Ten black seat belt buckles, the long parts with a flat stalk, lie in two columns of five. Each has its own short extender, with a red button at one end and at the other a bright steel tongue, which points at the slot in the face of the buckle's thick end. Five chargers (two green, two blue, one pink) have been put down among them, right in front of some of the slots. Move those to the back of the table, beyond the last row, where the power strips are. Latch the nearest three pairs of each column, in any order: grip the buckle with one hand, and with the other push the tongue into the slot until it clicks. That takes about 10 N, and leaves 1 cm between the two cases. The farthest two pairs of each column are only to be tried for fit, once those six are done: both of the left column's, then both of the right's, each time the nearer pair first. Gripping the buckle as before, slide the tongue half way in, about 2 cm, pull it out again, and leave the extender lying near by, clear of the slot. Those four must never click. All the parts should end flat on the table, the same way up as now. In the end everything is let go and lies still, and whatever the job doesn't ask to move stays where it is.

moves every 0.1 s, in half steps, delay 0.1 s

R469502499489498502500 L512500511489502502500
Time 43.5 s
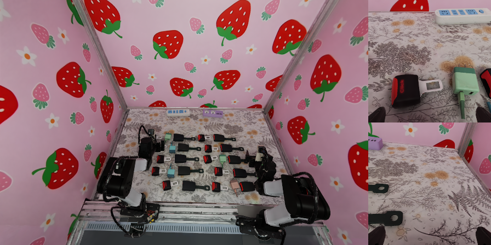C551 R604705357518529594598486486096 L448708381508547588600497492096

R440504496479496503500 L526500519477504502500
R428502496475494505500 L530496527473504504500
R430498497472498506500 L536496529469504503500
R433512492467502507500 L534514521461504505500
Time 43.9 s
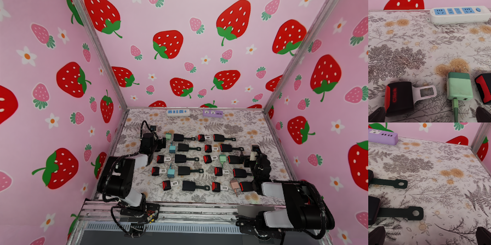C551 R594704357512536593599485493096 L451705385510552585599498490096

R434522487462504506500 L532526517458502506500
R429522484461504508500 L533526515457502507500
R432518483461506508500 L534524513457502507500
R433512484464506507500 L534520513457502507500
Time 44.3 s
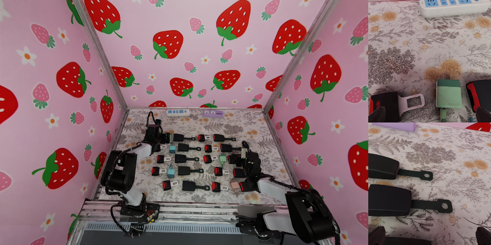C551 R578706356506553585599488500096 L458706391511567573599498487096

R433512484466506508460 L531524511457502507460
R439516483466506508460 L527528506458502508460
R447524482467506507475 L522534500461502508475
R461524483471506504500 L518530495466500508495
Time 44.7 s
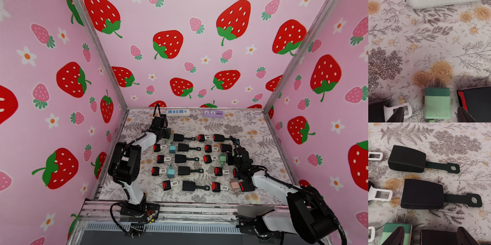C551 R567705356502563578600492504056 L463707395511577563599499485056

R472526484475506505500 L510528492471500507500
R481526489481506504500 L508524491474500507500
R483524493482504505500 L504524491477500506500
R482518495485502504500 L504520493479500506500
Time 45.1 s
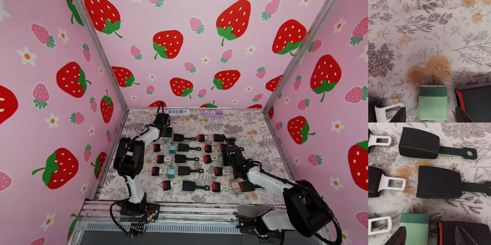C551 R562709354501572570600495504053 L464710396509585553599500484053

R479510498488500507500 L504518493482500505500
R478508500491500506500 L506516494485502504500
R478510500491500506500 L508514496486502503500
R478510500489500505500 L508514496486502503500
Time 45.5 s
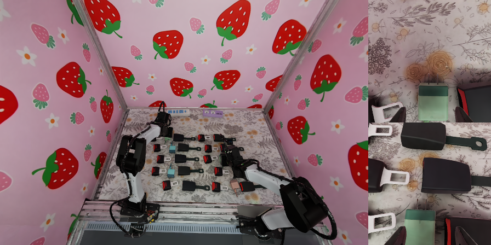C551 R560712353500575566600497504053 L464712395507588547599500484053

R483506501492500504500 L507510497488502504500
R487500501495500504500 L507508497491502503500
R492498502 L508506496493502503500
R492498502 L506504494
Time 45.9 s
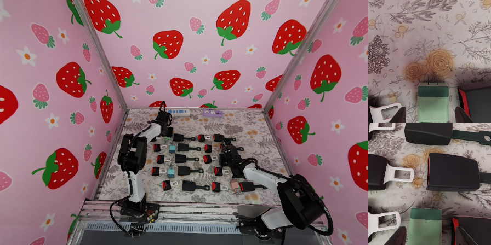C551 R558713353499577563600498504053 L464713396507590543599501484053

R493498503 L507504497
R493498503 L506504499
R494498501 L506504499
R497498501
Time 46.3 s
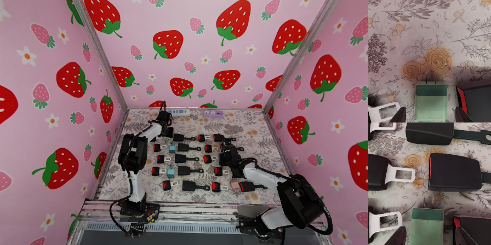C551 R557713353498578563600499504053 L465713395507590542599501483053

hold
hold
hold
hold
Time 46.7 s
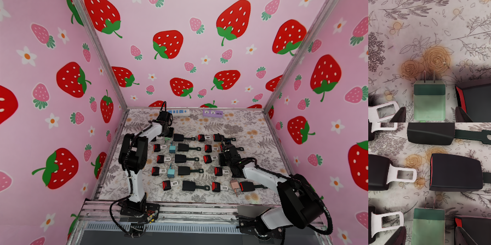C551 R557713353498578563600499504053 L465714395506591541599501483053

R499512502500504500500 L496514502
R498524503500508500500 L494526506
R497522505500508500500 L494526506
R500520507503508499500 L493530503
R503512509507508500500 L494528501
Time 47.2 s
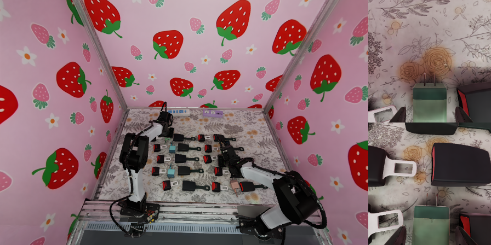C551 R556718353499580560600499502053 L466716396506591541599501483053

R503512509507506500500 L494530498
R506514506506506499500 L495534497
R506512502506506499500 L495528497
R507516500504504498500 L493526496
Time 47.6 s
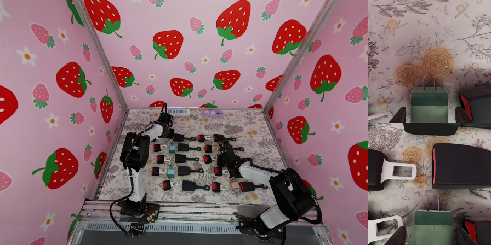C551 R556719354500579561600500501053 L466719396506591541599501483053

R508520498 L493526496
R511524495 L493528496
R512522493 L493526496
R511514495 L493520496
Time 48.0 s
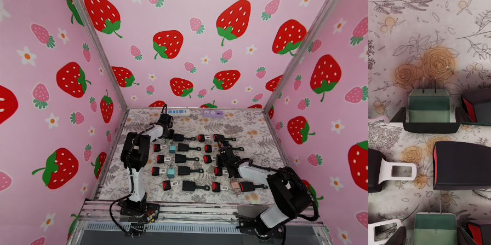C551 R555721354500579561600500500053 L466721396506591542599501483053

R509508497 L493514496
R511508495 L494512494
R511508495 L494512494
R512510493 L494514494
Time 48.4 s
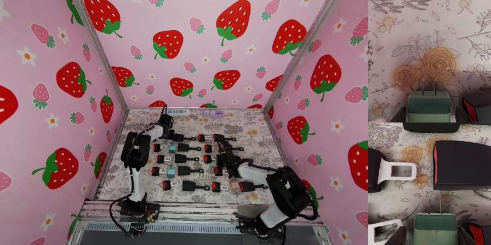C551 R555721354500579562600501500053 L466722396506591542599501483053

R509508494 L494510494
R508506496 L497504498
R508504498
R508504498
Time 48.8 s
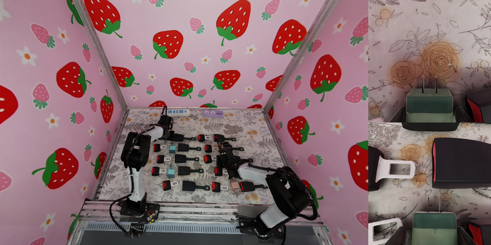C551 R556721354500578563600500500053 L465723395506591541599501483053

R507504497
R505504496
R504504498
R504502498
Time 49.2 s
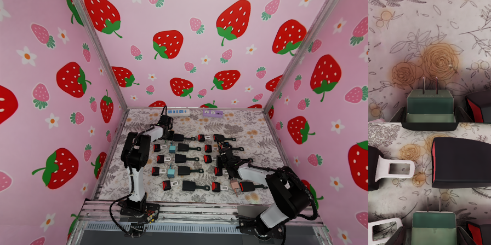C551 R556722354500578563600500500053 L465723395506591542598501483053

R504502498
R502502497
R502502497
R502502497
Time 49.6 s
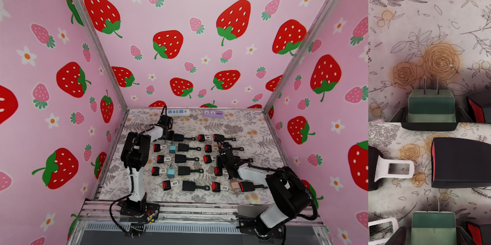C551 R556722354501578563600499500053 L465723395506591542599501483053

R502502497
R502502497
R502502497
R502502497
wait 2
R498498503
R497496505
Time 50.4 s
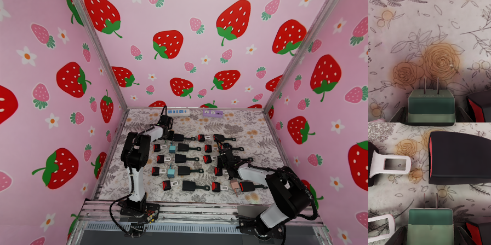C551 R557722353502579562600498499053 L465723395506591542599501483053

R497496505
R497496505502500501476 L500500500499500497476
R497496505502500501476 L500500500498500499476
R495496504502500501487 L500500500498500499487
R495496504502500501490 L501500498500500500490
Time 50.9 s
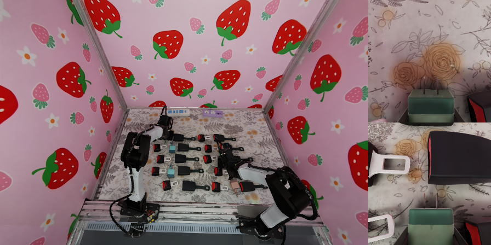C551 R557722353502579562600498499040 L465723395506591542599501483039

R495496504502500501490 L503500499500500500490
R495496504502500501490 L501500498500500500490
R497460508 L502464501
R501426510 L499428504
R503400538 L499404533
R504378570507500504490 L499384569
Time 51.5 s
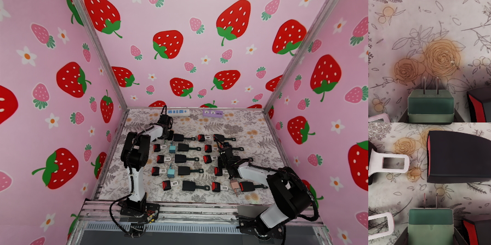C551 R557720353504580559600496499040 L465721395505592539599501483039

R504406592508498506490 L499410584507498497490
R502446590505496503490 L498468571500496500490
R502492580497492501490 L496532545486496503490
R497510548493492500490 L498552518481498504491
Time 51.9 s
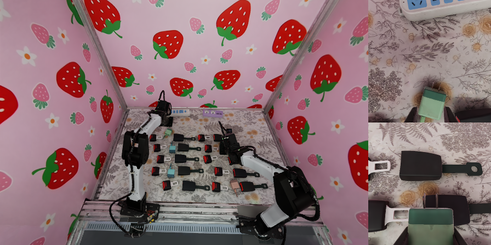C551 R559706368504577564600498495040 L465703410507588548599501485027

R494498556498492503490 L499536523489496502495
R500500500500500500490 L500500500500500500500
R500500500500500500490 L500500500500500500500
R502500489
